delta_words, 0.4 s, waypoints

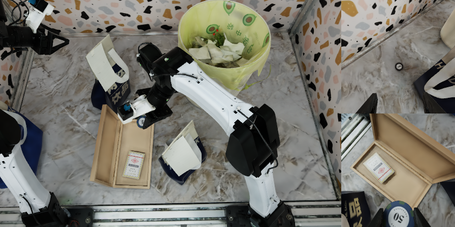R -90 673 286, -49 82 -31, -57 -4 82, 38. L -353 603 542, 59 61 52, 73 -13 -67, 56. Camera 843, -1 91 42, 100 1 0

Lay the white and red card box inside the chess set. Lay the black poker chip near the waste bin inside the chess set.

R left 26 down 88 near 15 tipaway 1 ccw 11 tipright 5 close 4 L right 21 down 65 away 37 tipaway 5 cw 10 tipright 1 close 1
